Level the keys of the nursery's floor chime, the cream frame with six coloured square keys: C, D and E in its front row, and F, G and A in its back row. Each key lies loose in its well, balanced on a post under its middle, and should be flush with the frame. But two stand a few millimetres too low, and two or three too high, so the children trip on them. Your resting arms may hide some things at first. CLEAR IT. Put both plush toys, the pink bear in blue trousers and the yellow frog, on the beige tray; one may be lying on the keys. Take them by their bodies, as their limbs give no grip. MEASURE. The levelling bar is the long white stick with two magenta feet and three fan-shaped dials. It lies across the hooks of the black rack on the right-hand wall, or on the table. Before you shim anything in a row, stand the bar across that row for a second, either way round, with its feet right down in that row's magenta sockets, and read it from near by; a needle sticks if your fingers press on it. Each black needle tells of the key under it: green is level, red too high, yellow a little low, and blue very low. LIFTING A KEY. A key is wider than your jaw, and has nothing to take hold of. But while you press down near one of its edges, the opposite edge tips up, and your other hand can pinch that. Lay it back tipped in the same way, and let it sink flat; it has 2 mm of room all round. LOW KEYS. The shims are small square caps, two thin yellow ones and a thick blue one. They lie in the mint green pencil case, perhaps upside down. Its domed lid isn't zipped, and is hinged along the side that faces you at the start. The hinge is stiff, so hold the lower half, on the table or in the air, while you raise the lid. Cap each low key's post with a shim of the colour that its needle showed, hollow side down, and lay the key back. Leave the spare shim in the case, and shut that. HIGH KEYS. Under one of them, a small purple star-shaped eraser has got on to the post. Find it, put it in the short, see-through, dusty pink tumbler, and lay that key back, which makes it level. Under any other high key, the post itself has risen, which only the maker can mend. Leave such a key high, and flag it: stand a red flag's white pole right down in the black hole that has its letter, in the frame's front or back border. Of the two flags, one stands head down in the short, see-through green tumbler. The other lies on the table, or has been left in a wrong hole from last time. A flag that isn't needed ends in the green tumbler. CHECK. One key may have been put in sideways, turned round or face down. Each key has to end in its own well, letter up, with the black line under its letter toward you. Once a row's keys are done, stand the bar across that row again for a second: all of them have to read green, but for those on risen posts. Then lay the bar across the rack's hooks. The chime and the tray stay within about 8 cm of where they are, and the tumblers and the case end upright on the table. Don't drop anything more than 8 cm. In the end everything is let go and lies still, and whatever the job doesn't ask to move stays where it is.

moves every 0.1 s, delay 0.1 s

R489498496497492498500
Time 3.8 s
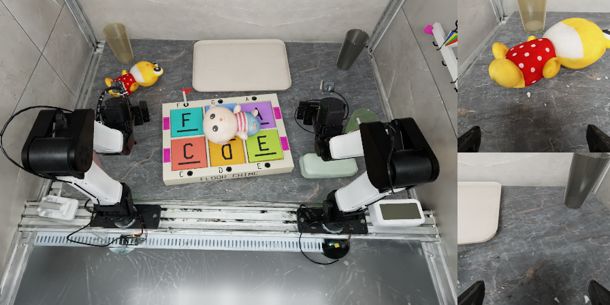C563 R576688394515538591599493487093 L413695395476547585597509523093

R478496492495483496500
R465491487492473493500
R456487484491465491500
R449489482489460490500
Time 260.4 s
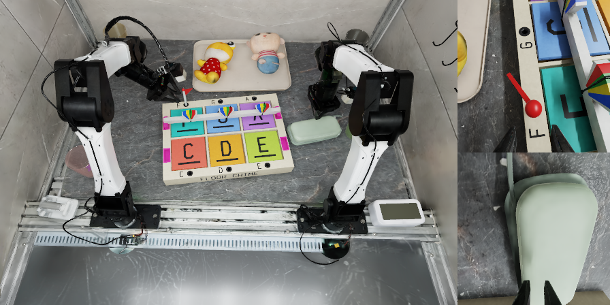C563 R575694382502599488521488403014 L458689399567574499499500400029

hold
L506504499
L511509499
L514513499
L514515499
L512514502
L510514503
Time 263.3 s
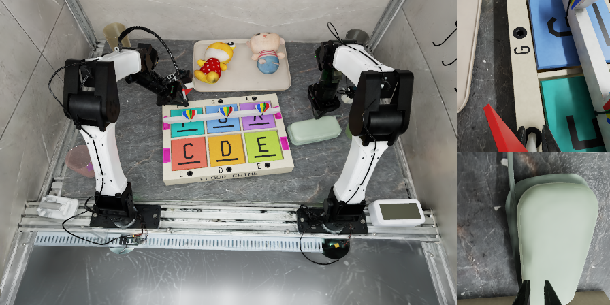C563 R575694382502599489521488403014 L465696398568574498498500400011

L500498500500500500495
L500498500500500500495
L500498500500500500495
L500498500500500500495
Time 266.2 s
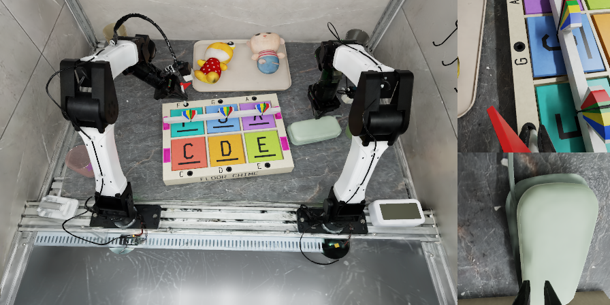C563 R575694382502599489521488403014 L465687397567574496498497400007

L501495504503500500500
L501497504
L501500503
L501501502
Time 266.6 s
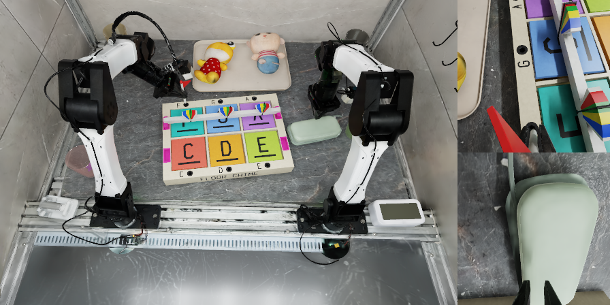C563 R575694382502599489521488403014 L465686398568574498498499400007

L500502501
L500502500
L500502500
L500502500
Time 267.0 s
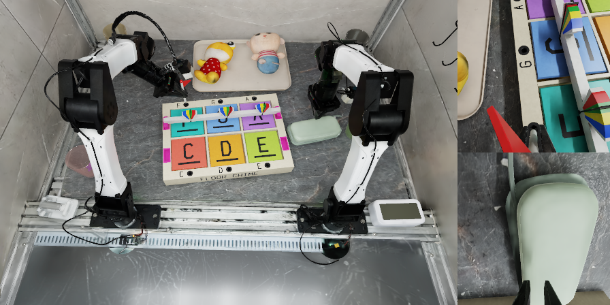C563 R575694382502599489521488403014 L465685399568574499498500400007

L500502500
L500502500
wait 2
L500502500500500500490
L500502499
L500502499
L500502499
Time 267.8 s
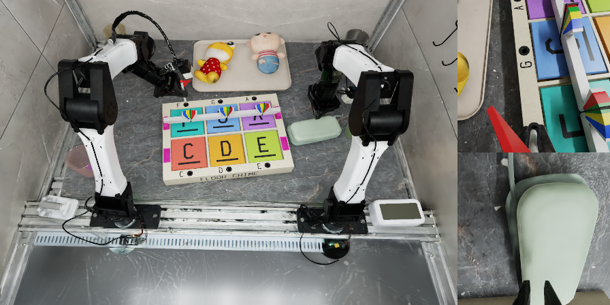C563 R575694382502599489521488403014 L465685399568574499498500400007

L500502499
L500502498
L500502498
L500486495
L501470491
L504457473499502500494
L506446456501503500494
L507451437501504500494
L507465425499505500494
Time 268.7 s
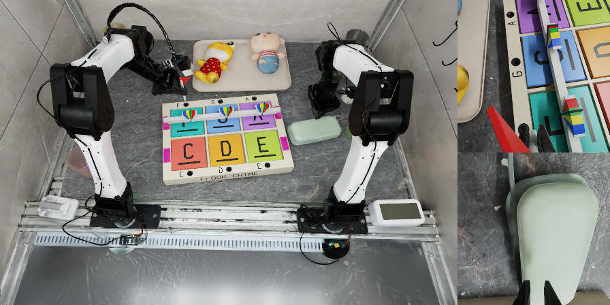C563 R575694382502599489521488403014 L467672389568573499495503400007

L507484423496505500494
L507495425496505500494
L507503427497505500494
L508506428498505500494
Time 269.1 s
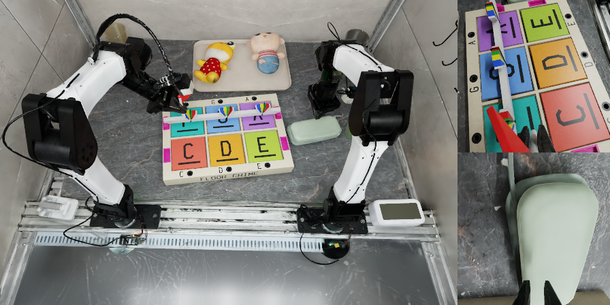C563 R575694382502599489521488403014 L469669363567573492487501401007

L508513432499504500494
L508520436500503500494
L506531446500502500494
L506538455501501500494
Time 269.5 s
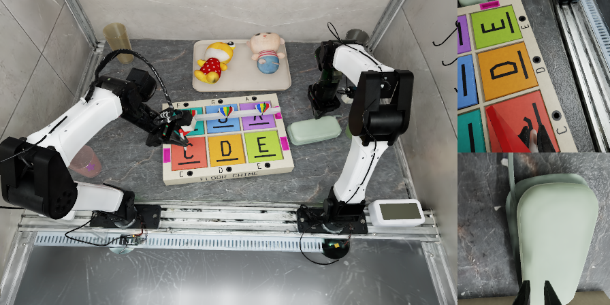C563 R575694382502599489521488403014 L471675338567573485480499402007

L504539477
L502536494502498501494
L502521508504497501494
L502511510504497500494
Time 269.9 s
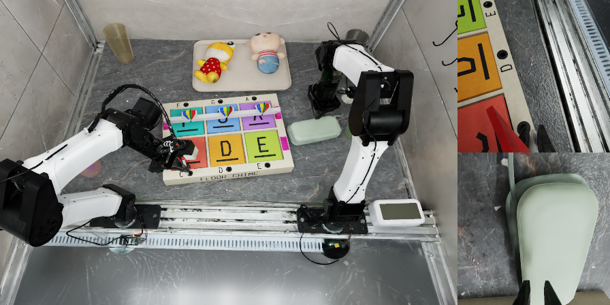C563 R575694382502599489521488403014 L471686330566573483479497402006

L501504508503498500494
L499504505
L498504503
L498504502
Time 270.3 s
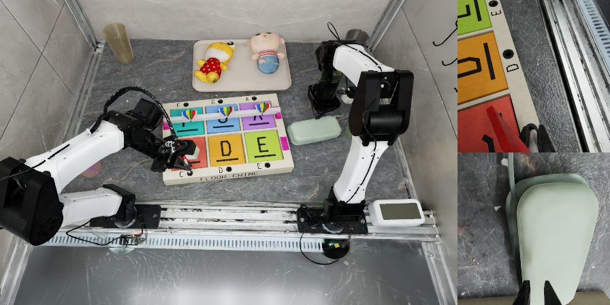C563 R575694382502599489521488403014 L472686332567572486479500402006

L498504502
L498503501
L499502501
hold
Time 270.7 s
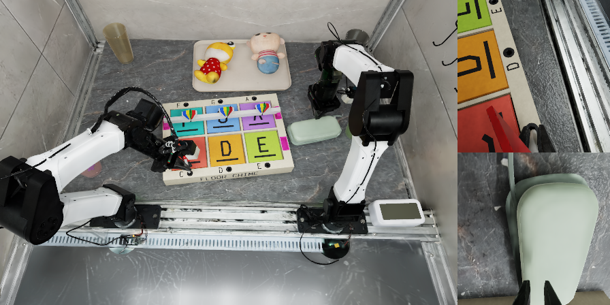C563 R575694382502599489521488403014 L472687332567573486480500402006

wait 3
L500502500
L500503500
L500504500
L500504501
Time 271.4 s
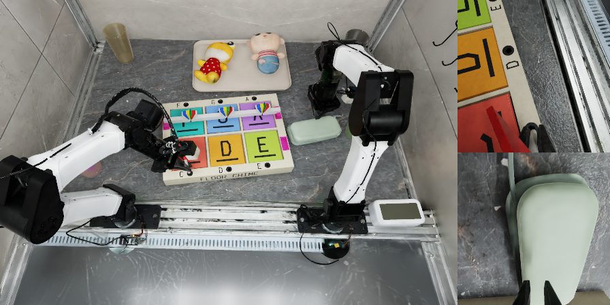C563 R575694382502599489521488403014 L472688332567573486480499402006

L500504501
L500504501
L500504501
L501504501
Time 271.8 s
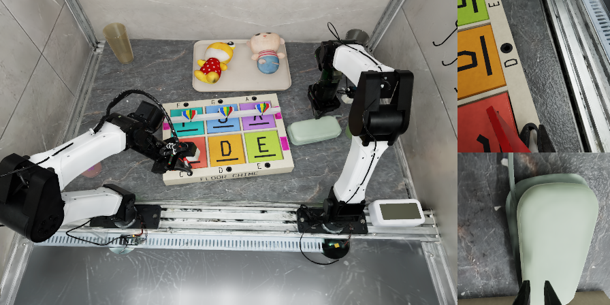C563 R575694382502599489521488403014 L472689332566573486480499402006

L500504501
L500504500
L500502500
hold
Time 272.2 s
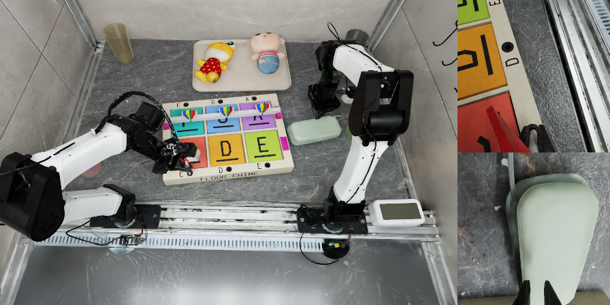C563 R575694382502599489521488403014 L472690332567573486480500402006

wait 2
L498503499
L497506498
L497506498
L498508498
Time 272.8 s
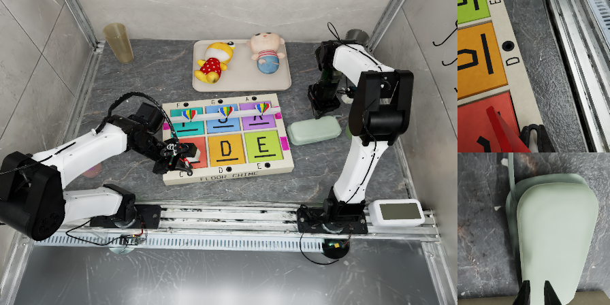C563 R575694382502599489521488403014 L472691333567573487480501402006

L499508499
L499508499
L499505499
L499503499
